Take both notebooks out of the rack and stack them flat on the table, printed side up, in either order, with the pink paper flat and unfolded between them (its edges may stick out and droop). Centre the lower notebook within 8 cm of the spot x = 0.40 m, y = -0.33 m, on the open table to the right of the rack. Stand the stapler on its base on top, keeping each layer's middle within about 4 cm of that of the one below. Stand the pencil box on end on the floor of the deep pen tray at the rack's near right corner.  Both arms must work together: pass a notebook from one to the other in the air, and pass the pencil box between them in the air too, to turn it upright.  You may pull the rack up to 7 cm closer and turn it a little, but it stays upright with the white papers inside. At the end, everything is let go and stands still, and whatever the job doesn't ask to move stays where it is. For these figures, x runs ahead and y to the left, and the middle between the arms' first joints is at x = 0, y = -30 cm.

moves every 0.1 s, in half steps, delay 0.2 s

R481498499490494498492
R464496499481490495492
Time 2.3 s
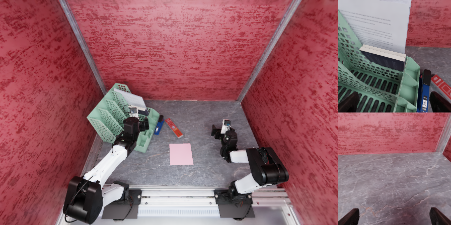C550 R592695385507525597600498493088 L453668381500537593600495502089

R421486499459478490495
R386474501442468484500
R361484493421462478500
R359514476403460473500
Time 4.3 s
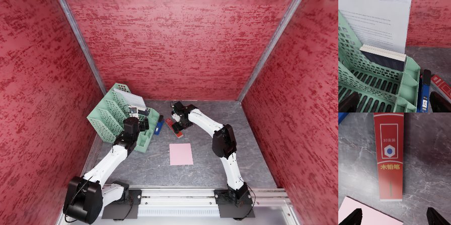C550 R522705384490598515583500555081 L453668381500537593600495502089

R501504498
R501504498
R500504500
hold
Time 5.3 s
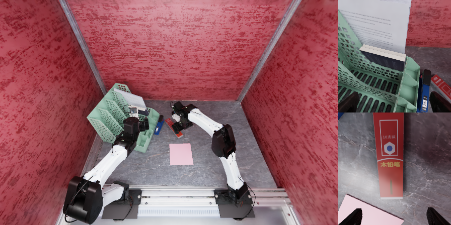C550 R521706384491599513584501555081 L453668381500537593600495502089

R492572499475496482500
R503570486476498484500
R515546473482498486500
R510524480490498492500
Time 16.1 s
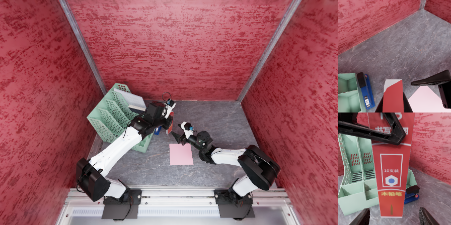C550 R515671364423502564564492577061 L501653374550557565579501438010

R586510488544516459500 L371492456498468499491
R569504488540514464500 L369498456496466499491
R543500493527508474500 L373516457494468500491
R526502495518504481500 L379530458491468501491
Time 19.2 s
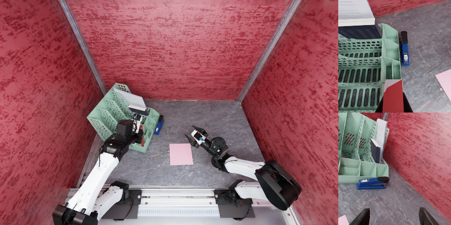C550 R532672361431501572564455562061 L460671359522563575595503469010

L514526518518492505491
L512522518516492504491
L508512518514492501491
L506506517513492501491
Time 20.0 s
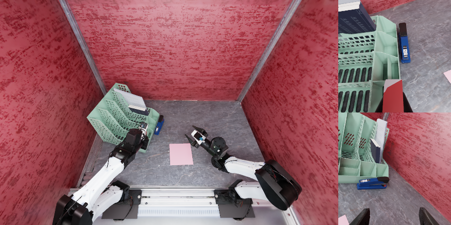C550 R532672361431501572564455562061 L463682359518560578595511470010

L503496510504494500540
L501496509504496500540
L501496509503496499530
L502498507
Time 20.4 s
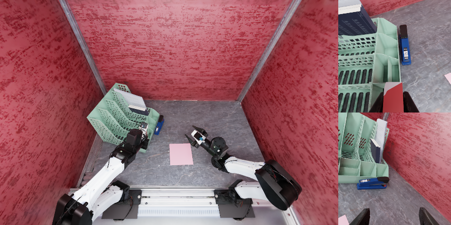C550 R532672361431501572564455562061 L464682360518558579595511470048

L500500504
hold
hold
hold
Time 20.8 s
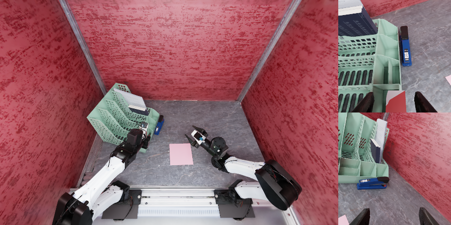C550 R532672361431501572564455562061 L464682361517558580595511472050

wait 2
L502490501
L502482501
L504452500
L507424498
L500408511501508509476
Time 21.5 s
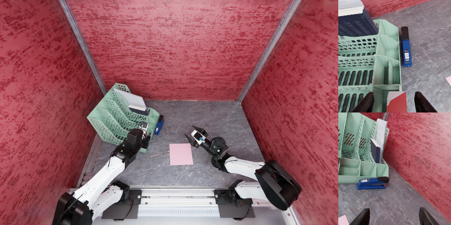C550 R532672361431501572564455562061 L464680361517557580595511472050

L490410520498516521476
L469438548496536548487
L452460574496556571500
L443486592498574589500
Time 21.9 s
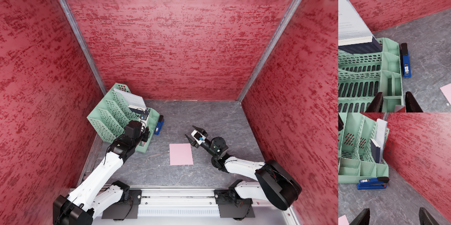C550 R532672361431501572564455562061 L464662366518554582593518469027

L446498595500590601500
L448518591503602604500
L445532588505606605500
L454544579503602598500
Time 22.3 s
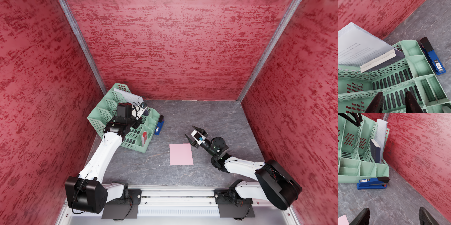C550 R532672361431501572564455562061 L452660386515562577564553445027

L465550574503596591500
L489542562504580572500
L502536555504564555500
L512526537502546535500
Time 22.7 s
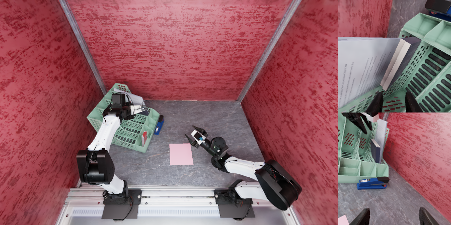C550 R532672361431501572564455562061 L444668401515569571507570429027

L514516529501532524500
L512506513499522513500
L509502504500514506500
L509500499499510502500
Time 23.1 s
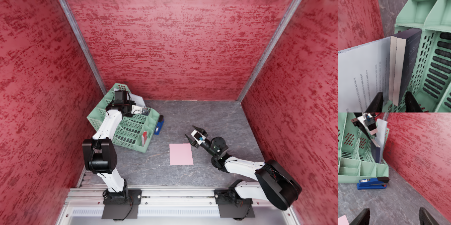C550 R532672361431501572564455562061 L444672407516571569485571431027

L508502497498508499500
L508502497496506499500
L508502497497506497500
L508502497497506497500
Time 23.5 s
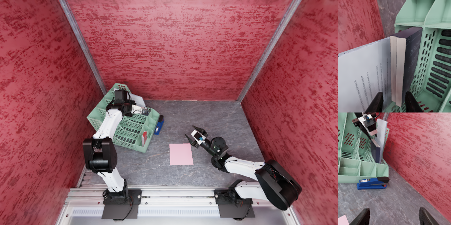C550 R532672361431501572564455562061 L444671407516571569482571432027

L507506494497504497500
L504506495
L501506496
L501506496
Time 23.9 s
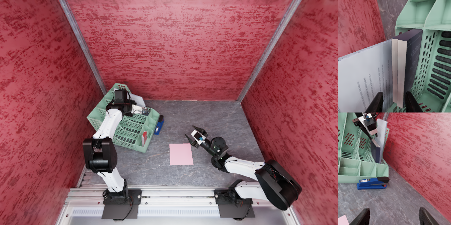C550 R532672361431501572564455562061 L445671407518570569481571432027

L499504497
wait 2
L502506501
L501512503
L502522505
L503532510
L503536510
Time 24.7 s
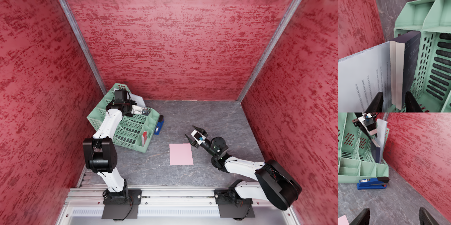C550 R532672361431501572564455562061 L446672406518571568481570432027

L505538510
L505534510
L505532510
L502526507
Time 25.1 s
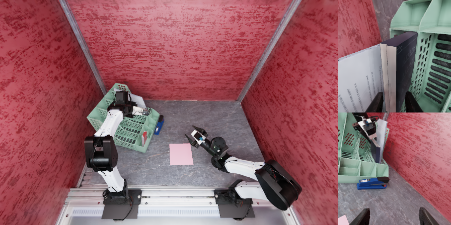C550 R532672361431501572564455562061 L446677407519572567481570431027

L500522504
L500514504
L501512503
L501510503
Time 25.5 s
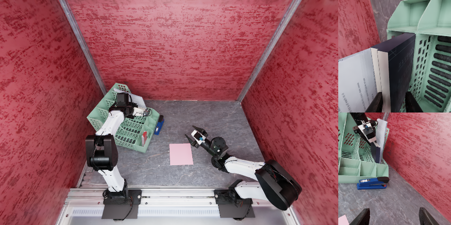C550 R532672361431501572564455562061 L446679408519571568481570431027

L502512501
L500512500
L500512500
L500512500497498501474
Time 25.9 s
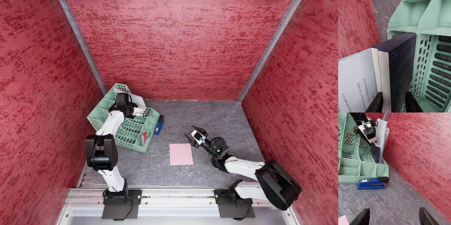C550 R532672361431501572564455562061 L446679408519571568481571432027

L500512496496498500474
L498522489491498501487
L496518488491498501487
L496518488491498501487
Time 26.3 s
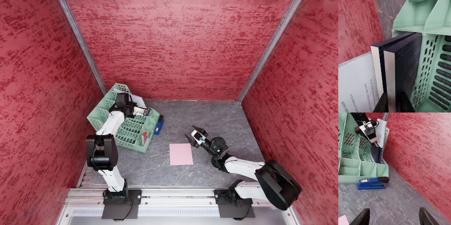C550 R532672361431501572564455562061 L447678410519569570481573434014

L496518488491498501490
L496518488491498501490
L496518488491498501490
L498518489491498501490
L496516488493498502490
L496516488491498501490
L496518488491498501490
L496518488491498501490
L497512490493498502490
L500510494493498502490
L501500498491498501490
L503490503493498502490
L503476499493498502490
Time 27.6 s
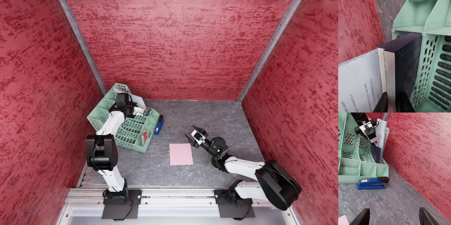C550 R532672361431501572564455562061 L447678410519569570481573434014

L501464492494498500490
L500448483
L499434480
L497418473
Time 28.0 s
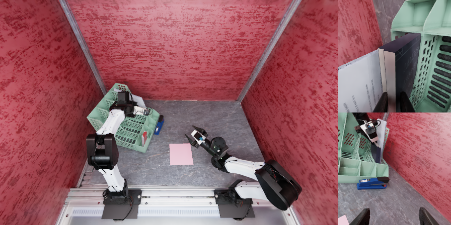C550 R532672361431501572564455562061 L447677409518572567481569431014

L494404466
L492388454507500498490
L493370441510500497490
L494354427517502496490
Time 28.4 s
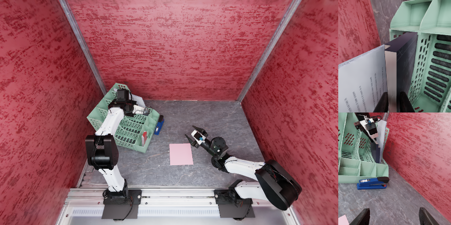C550 R532672361431501572564455562061 L446673407517575564480566428013

L492346415520502493490
L503352409527504491490
L517364406531508491490
L561400421524518492490
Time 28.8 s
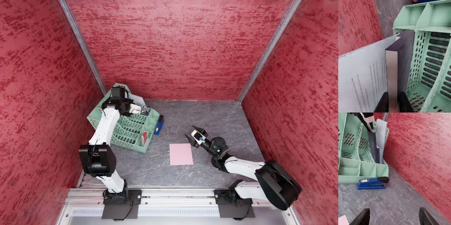C550 R532672361431501572564455562061 L445659396516573567481569430012

L594434440517528494490
L625460460510534497490
L639478468504538500490
L637478467502536501490
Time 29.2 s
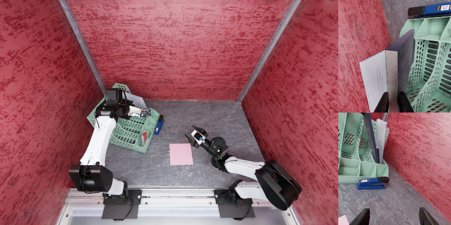C550 R532672361431501572564455562061 L456650385525569568475573436012

L631478471504534501490
L626476478504532501490
L625470482504530501490
L624466484504528501490
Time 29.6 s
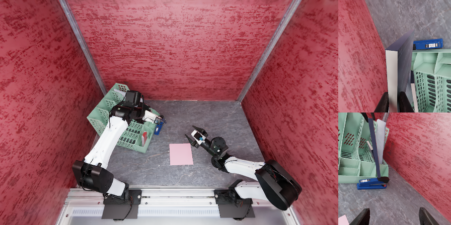C550 R532672361431501572564455562061 L480654378539573557460568439012

L622466483504528500490
L595468487504522500490
L570470491505516498490
L534464500508508497490
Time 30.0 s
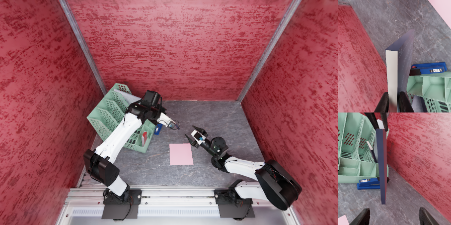C550 R532672361431501572564455562061 L502655374546576546447565445012

L511460504510502495490
L501456509513498494490
L499456508513498494490
L498456510513498494490
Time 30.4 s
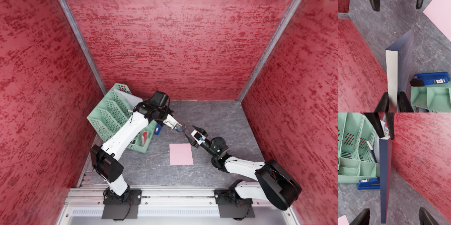C550 R532672361431501572564455562061 L506656372547577542444563446012

L498456510511498494490
L499458508511498494490
L500468504508500495490
L497482501505500498490
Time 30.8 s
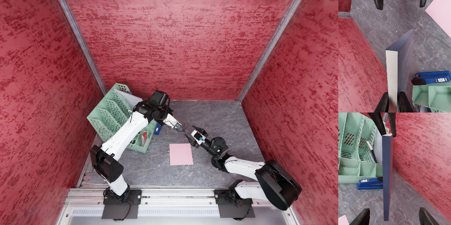C550 R532672361431501572564455562061 L507653373548575545445566448012

L497488501
L497488501
L498488499
L498488499
L497488501
L499492502
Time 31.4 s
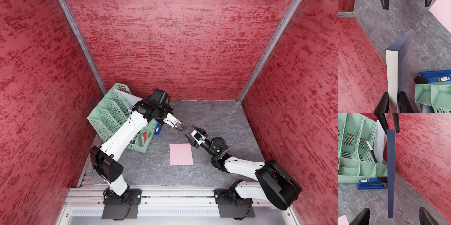C550 R532672361431501572564455562061 L506652373548575545446566449012

hold
hold
hold
hold
